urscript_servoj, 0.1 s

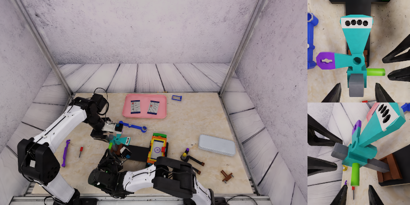R joints 83 119 71 13 61 91, 213 152 123, 93 25 -26, -8 -56 -83, 29. L joints -17 96 87 -78 16 81, 282 161 168, -4 -29 -96, -99 16 0, 48. Camera -133 -67 892, 66 0 -75, 0 -100 0
servoj([1.4498, 2.0719, 1.2309, 0.2238, 1.0696, 1.5804]) # right
rq_move(172) # right
servoj([-0.3034, 1.6806, 1.5101, -1.3644, 0.2865, 1.4167]) # left
rq_move(117) # left

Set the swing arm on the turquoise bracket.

servoj([1.4630, 2.0564, 1.2294, 0.2036, 1.0905, 1.6016]) # right
rq_move(171) # right
servoj([-0.2948, 1.6799, 1.5172, -1.3686, 0.2837, 1.4288]) # left
rq_move(118) # left
